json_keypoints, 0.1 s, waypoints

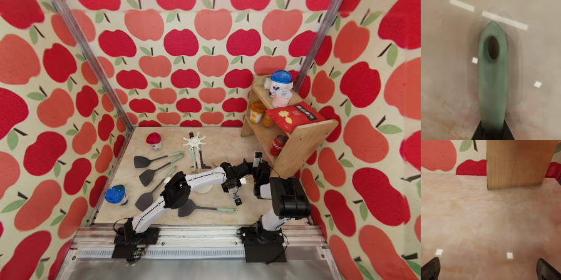R 379 -308 98, 95 3 -32, 2 -100 -2, 91. L 238 -180 21, 9 -18 -98, -28 94 -20, 15. Camera -129 -48 903, 64 -1 -77, -1 -100 0
{"right": {"points": [265.7, -311.2, 136.8, 378.0, -252.3, 99.3, 380.7, -363.4, 97.6]}, "left": {"points": [226.7, -157.8, 138.3, 233.1, -163.2, 17.4, 242.7, -195.9, 24.4]}}

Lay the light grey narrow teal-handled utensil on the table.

{"right": {"points": [265.8, -310.5, 136.9, 377.9, -251.1, 99.6, 381.0, -362.3, 97.9]}, "left": {"points": [225.5, -154.9, 138.7, 231.4, -165.3, 18.8, 237.0, -184.2, 22.4]}}
